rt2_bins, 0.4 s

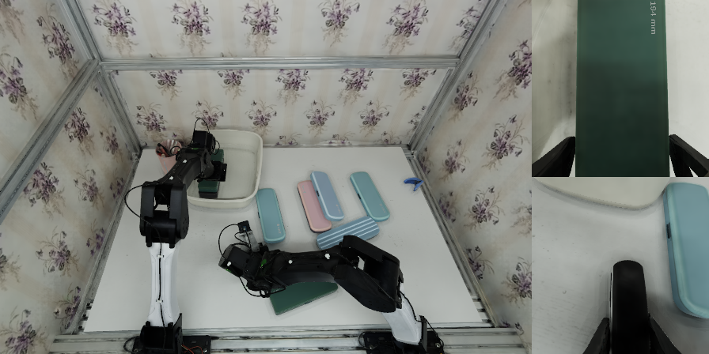R 274 106 31, 75 15 -64, 25 -97 6, 31. L 567 254 44, 47 -3 -88, -7 -100 -1, 81. Camera -147 67 878, 64 -2 -77, -2 -100 1

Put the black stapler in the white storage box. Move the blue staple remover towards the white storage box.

0 122 127 133 127 130 129 130 117 129 157 127 131 128 16
